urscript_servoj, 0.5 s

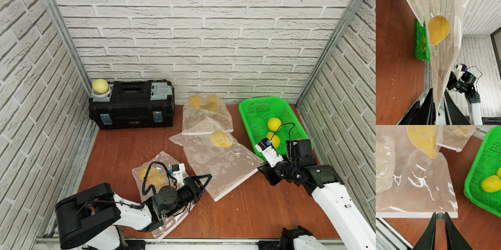R joints 8 55 49 -49 -16 -22, 247 -223 181, 51 35 -79, 57 -82 0, 16. L joints -61 86 16 67 -8 -89, 206 -21 171, 60 -80 -3, 2 -3 100, 17. Camera -126 51 887, 63 0 -77, 1 -100 0
servoj([0.1426, 0.9579, 0.8548, -0.8500, -0.2842, -0.3863]) # right
rq_move(211) # right
servoj([-1.0626, 1.4940, 0.2879, 1.1766, -0.1337, -1.5620]) # left
rq_move(207) # left

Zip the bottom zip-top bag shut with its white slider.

servoj([0.5028, 0.8688, 0.8081, -0.8395, -0.0677, -0.0942]) # right
rq_move(255) # right
servoj([-1.0630, 1.4886, 0.2874, 1.1642, -0.1347, -1.5598]) # left
rq_move(219) # left
